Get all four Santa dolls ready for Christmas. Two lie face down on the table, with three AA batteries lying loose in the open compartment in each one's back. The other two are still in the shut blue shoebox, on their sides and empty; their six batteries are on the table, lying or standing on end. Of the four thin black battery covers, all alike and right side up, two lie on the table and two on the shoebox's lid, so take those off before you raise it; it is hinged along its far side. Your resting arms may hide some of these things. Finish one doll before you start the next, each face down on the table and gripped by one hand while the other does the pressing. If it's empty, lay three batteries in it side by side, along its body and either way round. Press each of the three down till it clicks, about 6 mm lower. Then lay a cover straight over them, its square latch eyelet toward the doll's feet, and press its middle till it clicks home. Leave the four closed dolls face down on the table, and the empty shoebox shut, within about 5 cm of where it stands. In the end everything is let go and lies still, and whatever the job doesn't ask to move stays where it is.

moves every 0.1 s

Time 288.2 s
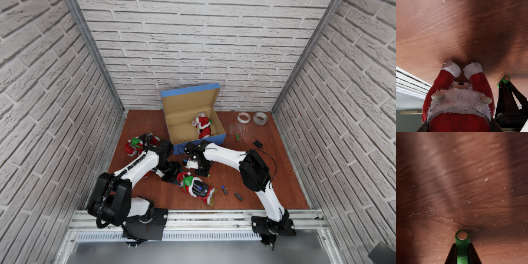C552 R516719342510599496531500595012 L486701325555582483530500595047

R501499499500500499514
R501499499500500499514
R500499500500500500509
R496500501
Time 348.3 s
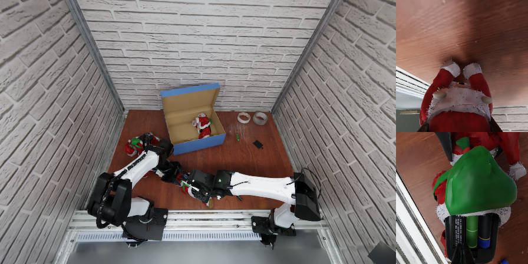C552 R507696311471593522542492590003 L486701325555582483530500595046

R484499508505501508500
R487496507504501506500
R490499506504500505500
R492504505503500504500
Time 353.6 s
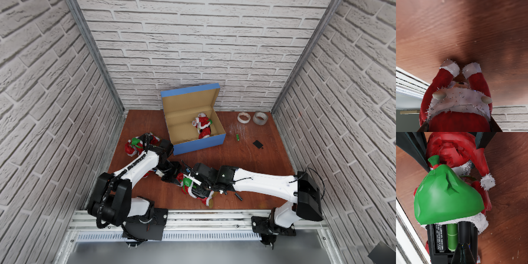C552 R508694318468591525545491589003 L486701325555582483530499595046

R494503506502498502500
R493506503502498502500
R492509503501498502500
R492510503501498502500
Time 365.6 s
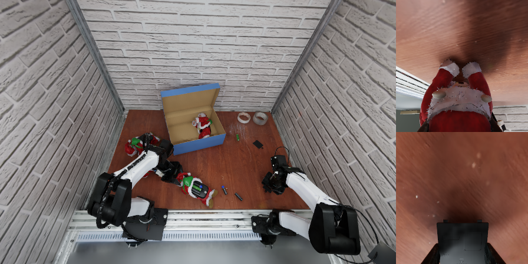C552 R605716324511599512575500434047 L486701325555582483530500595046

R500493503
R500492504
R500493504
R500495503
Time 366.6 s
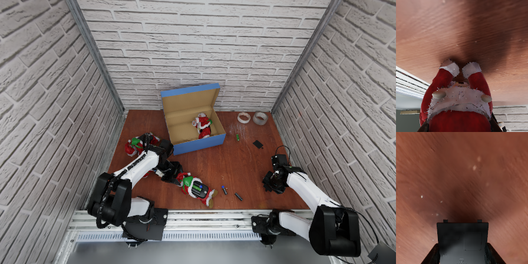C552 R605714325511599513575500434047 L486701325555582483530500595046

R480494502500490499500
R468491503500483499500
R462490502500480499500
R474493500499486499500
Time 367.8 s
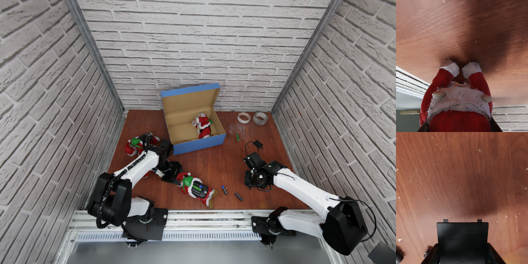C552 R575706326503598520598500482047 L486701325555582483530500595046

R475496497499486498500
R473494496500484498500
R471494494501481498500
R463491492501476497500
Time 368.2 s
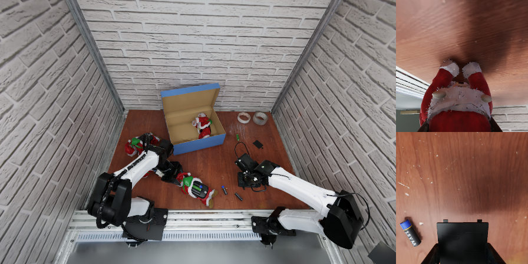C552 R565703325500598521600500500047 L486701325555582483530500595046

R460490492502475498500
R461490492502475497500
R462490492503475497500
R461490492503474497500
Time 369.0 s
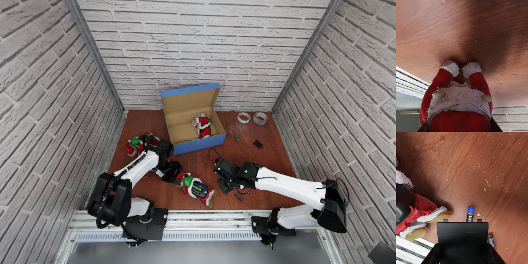C552 R537694319487596524586499551047 L486701325555582483530500595046

R460491492504472498500
R460491491504472498500
R459492491504472498500
R457493491503472498500
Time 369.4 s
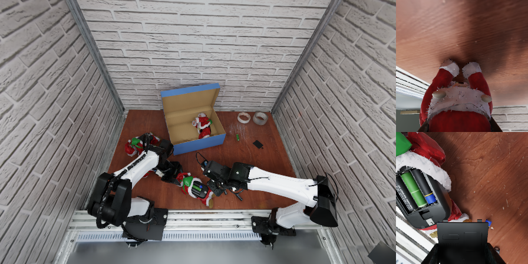C552 R524689317481595524570496571047 L486701325555582483530500595046

R458495491503472498500
R471499493501479498500
R474504493501481498500
R475507494500483498500
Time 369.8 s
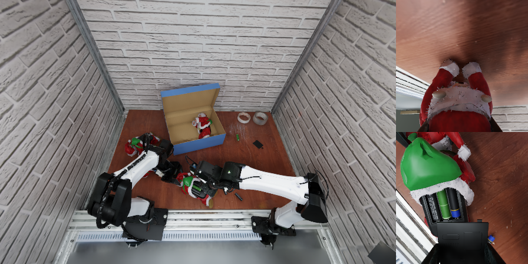C552 R515687316477594524555492583047 L486701325555582483530500595046

R475508494500485498500
R477512495499488499500
R482514497499491500500
R483515498499492501500
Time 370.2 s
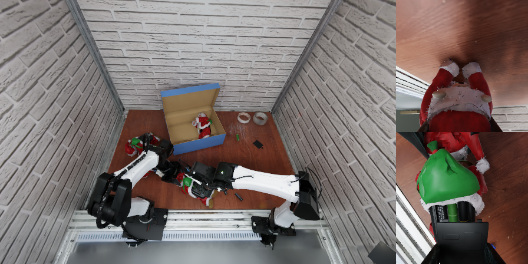C552 R511689316478595522547491588047 L486701325555582483530500595046

R483514498499493501500
R486514499499495501500
R488515499499496501500
R489514500499497502500
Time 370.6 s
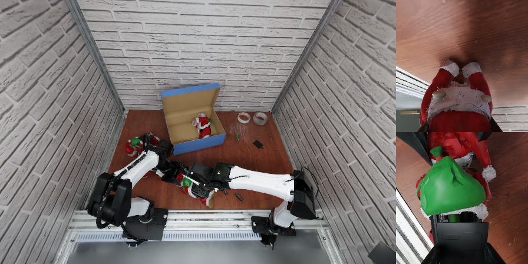C552 R508691316477595522545490589047 L486701325555582483530500595046

R491516500498497501500
R493516499498497500500
R496516498498497499500
R497515497498497499500
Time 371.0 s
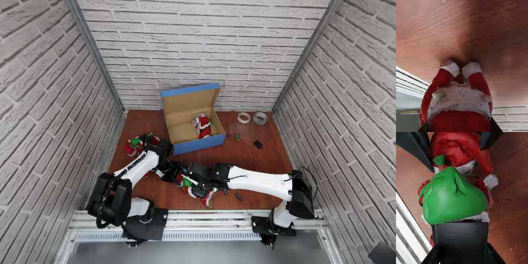C552 R507692317475594523545490589047 L486701325555582483530500595046

R498514497498498499500
R498514497498498499500
R499514497497498499500
R499512497498498499500
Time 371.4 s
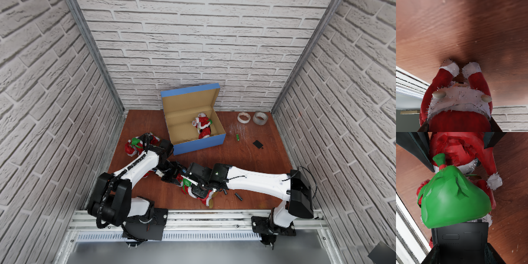C552 R507694316476595522544491589047 L486701325555582483530500595046

R499507498
R499502498
R499500500
hold
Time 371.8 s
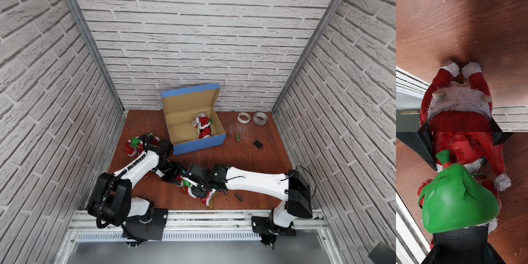C552 R506695316475595521543492590047 L486701325555582483530500595046

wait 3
R499502498
R498504497
R496505496500499500500
R497505496
R497503497
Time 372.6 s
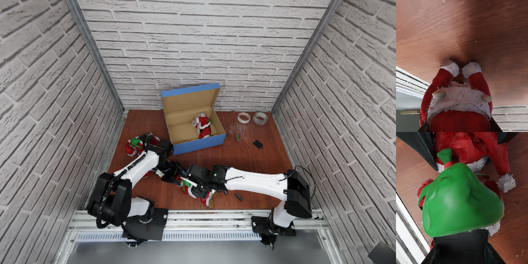C552 R506696316475595520542492590047 L486701325555582483530500595046

R498502497
R498501498
R498501498
R498501498
R499501498
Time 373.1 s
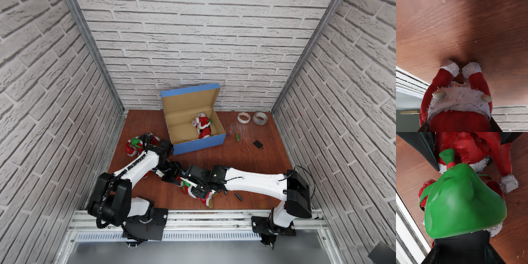C552 R506697315475595520542492590047 L486701325555582483530500595046

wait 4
R500499501
R500499503499501500500
R500499503
R500499503
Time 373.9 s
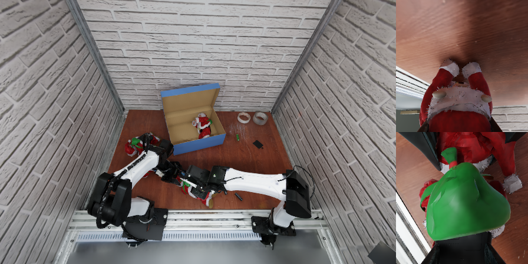C552 R506697315475595520542492590047 L486701325555582483530500595046

R499498503500501500514
R499498503500501500513
R499497502500501500509
R499496502
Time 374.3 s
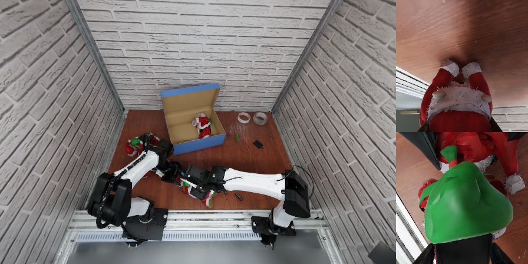C552 R505698315476595520542491590059 L486701325555582483530500595046

R499495501
R500497501
R500494500502500504500
R500489499504499508500
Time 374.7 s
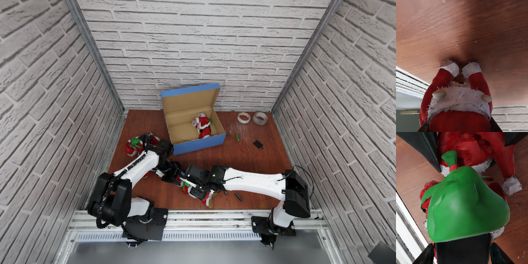C552 R505697315475595520542492590059 L486701325555582483530500595046

R500487499505499510500
R500485499505499511500
R497487500504499509500
R497492501503500506500
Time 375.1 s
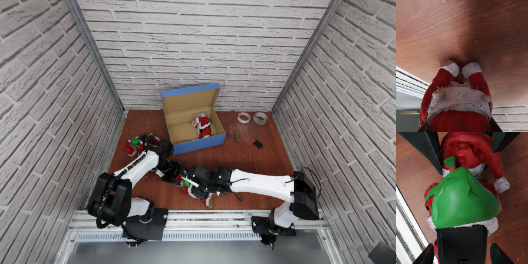C552 R505694315468592523543492590059 L486701325555582483530500595046

R499496500502500503500
R501497500
R501498500
R501498500
R501497500
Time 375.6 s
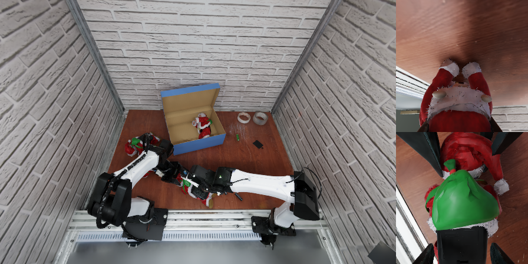C552 R505694315467592523543493590059 L486701325555582483530500595046

R500497500
R500497500
hold
hold
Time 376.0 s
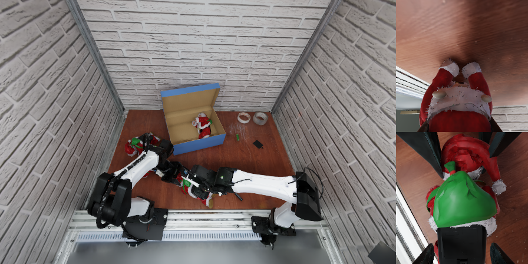C552 R505693315466591524543492590059 L486701325555582483530500595046

hold
hold
hold
hold
R500502500499500498495
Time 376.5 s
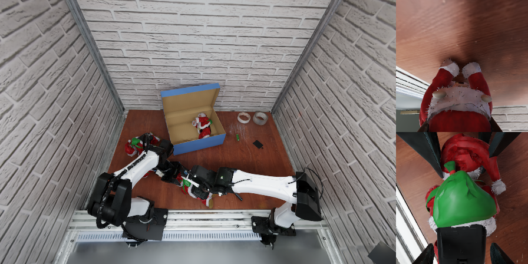C552 R505693315466591524543492590059 L486701325555582483530500595046

R500503500498501496495
R500504500498501496492
R499505500499501497492
R499507502499501497492
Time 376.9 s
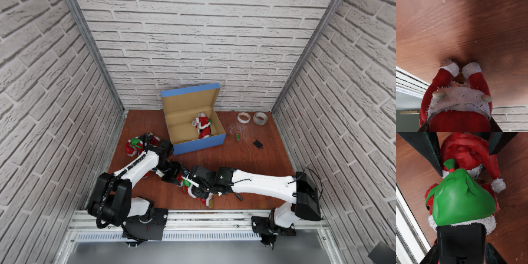C552 R506693315467591524543492590048 L486701325555582483530500595046

R499508503499501497492
R499511504499501498492
R498512504499501498492
R498514504499501498492
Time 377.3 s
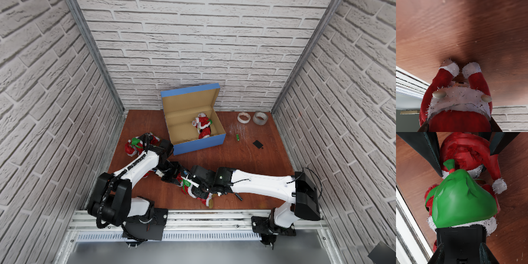C552 R505694315467591524543492590036 L486701325555582483530500595046

R498518504499501498492
R501521503498501496492
R503521501498501495492
R506532500496501493492
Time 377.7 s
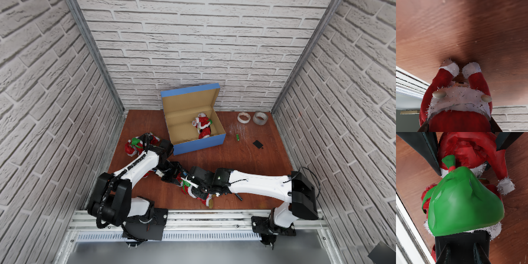C552 R505697315469592524543491590024 L486701325555582483530500595046

R509543499495501491492
R509543499495501491492
R513556497494501488494
R517570496492501484500
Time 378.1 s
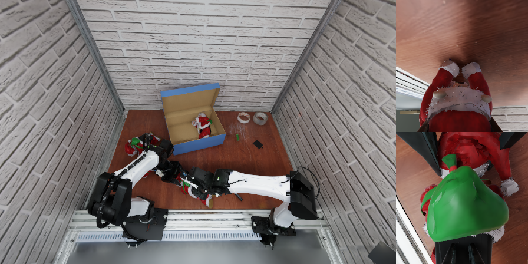C552 R505698316468592524543492590016 L486702325554582483530500595046

R518569495492501484500
R518565495492501484500
R521580494491501482500
R521579494491501482500
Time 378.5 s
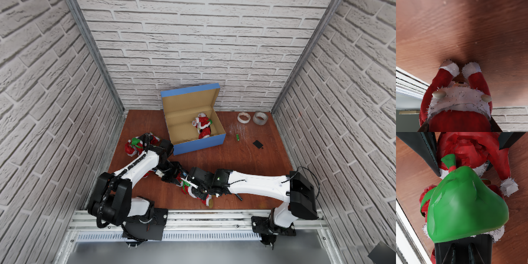C552 R505698316468592525543491590015 L486702325554582483529500596046

R520578494491501482500
R521571493491501483500
R524578494490501481500
R521571493491501483500
R521571493491501483500
R521571494491501483500
R521571493491501483500
R521571493491501483500
R521571494491501483500
R521571494491501483500
R521571494491501483500
R521571494491501483500
R500500500500500500500
hold
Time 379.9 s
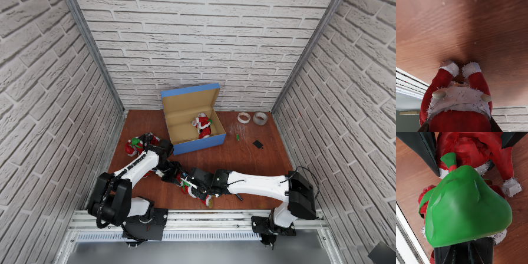C552 R504699316468591525543491590015 L486702326554582483530499595046

R501504499
R502505501498501497500
R504496502498501497500
R505487503498502496500
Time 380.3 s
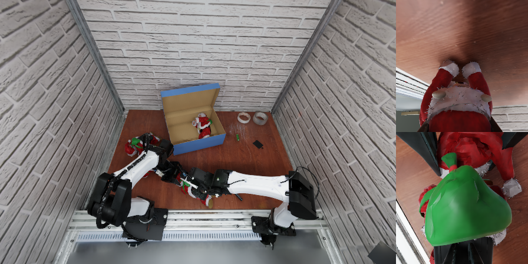C552 R505698316468592524543491590015 L486701325554582483531499595046

R509484499496501493500
R511484495495501491500
R516489492494501488500
R520493490492502486500
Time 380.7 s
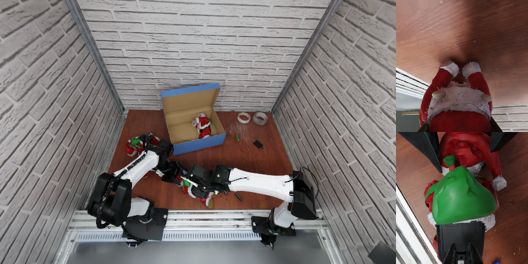C552 R506692315473594522543491590015 L486701325555582483531498595046

R519497491492502486500
R517501491492502487500
R513505493494501490500
R509506494495501493500
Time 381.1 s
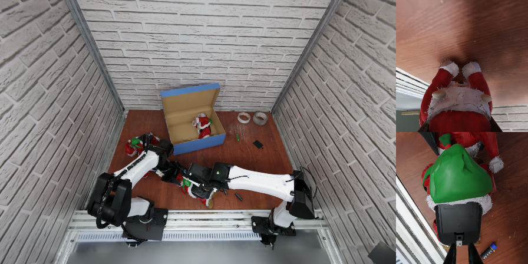C552 R510690313482596519543490590015 L486701325555582483531499595046

R505505496496501495500
R502505497496501497500
R500504498496500497500
R499504498497500498500
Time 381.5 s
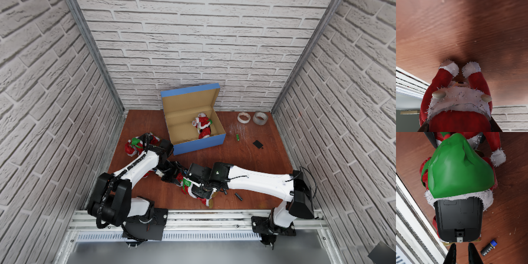C552 R511691313484597518543491590015 L486701325555582483530499595046

R499504499497500498500
R501502499
hold
hold
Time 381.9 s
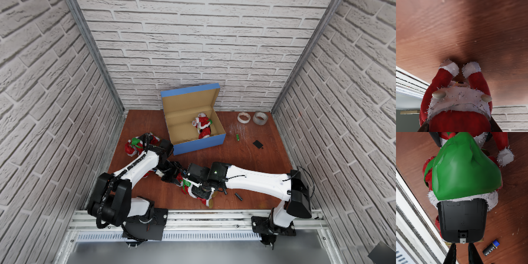C552 R511691312485598516543492590015 L486701325555582483530499595046

hold
hold
hold
R502495506499502505540 L500501500500500500536
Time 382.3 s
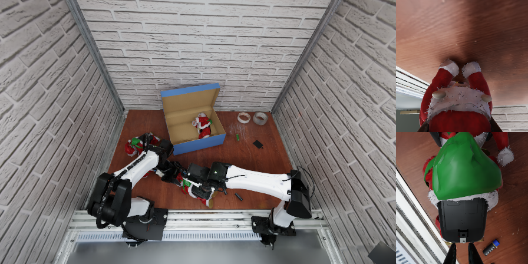C552 R511691312485598516543492590023 L486701325555582483530500595054

R505490512497505510540 L500501500500500500536
R511487519494507516540 L492489504500500500521
R516483521492508521539 L485477507
R514481519492507523530 L482464513505503500500
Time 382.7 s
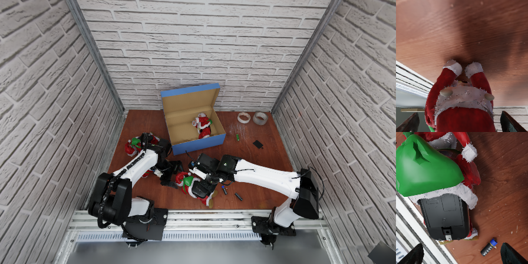C552 R516689319475596511553504585087 L483699326554582482529501596082

R509482515492505522511 L484456516509507500500
R503486510493503520500 L487459512509509501500
R504488510493503520500 L490465518511512502511
R507487512493503521500 L492471525514514502511
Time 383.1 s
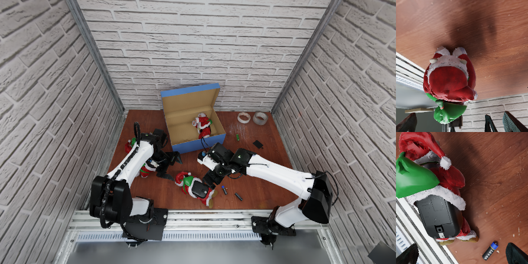C552 R520686325460591506559521578092 L481686332554583486535492593089

R506486510494502518500 L494479526513513502506
R505483512495502520500 L499483532516514502500
R505483511494502521500 L503486536518515502500
R505487508495502518500 L504489534517513501500
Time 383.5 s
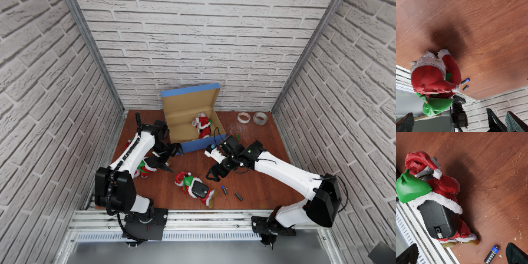C552 R524683330446584503560536571092 L481682341552585489546483587092

R506485510495503519500 L506489539519513501500
R505483510495503521500 L508489544521514500500
R505484508495502519500 L508489543521513500500
R507483511495503520500 L509489546522513500500
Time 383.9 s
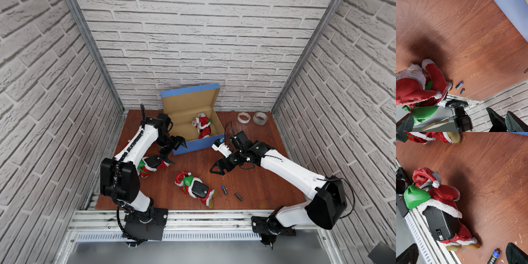C552 R528680335434576501559550564092 L484680350552585494555472579092

R506481511494503521500 L510489548523514500500
R506484508495503519500 L509489545522513500500
R507482509495504520500 L510489548523513500500
R507481510495504521500 L510488550524514500500
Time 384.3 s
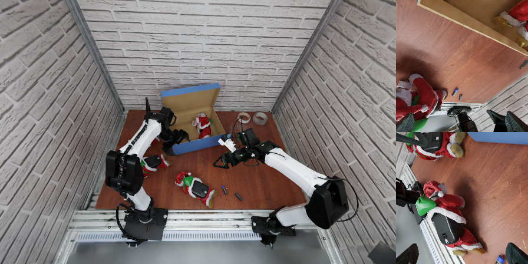C552 R531678340424565501554563555092 L487679361552586500563462568092

R506482509495503519500 L510487547522512500500
R508480511495503520500 L511488549524513500500
R508481510495503521500 L512489550525514500500
R507485508495503518500 L510489546523513500500
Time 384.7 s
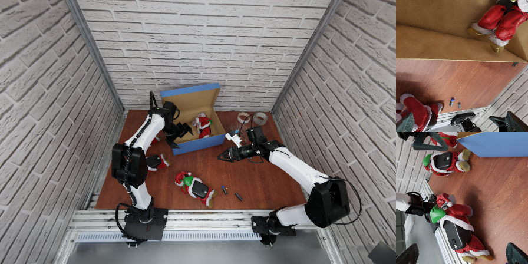C552 R535674346414551504547575546092 L490678372553585507570452554092

R508486510494504519500 L512492550524514499500
R509483512493504521500 L513495551526514499500
R508486510494503518500 L512495545524512499500
R509486512494503518500 L515501544525513499500
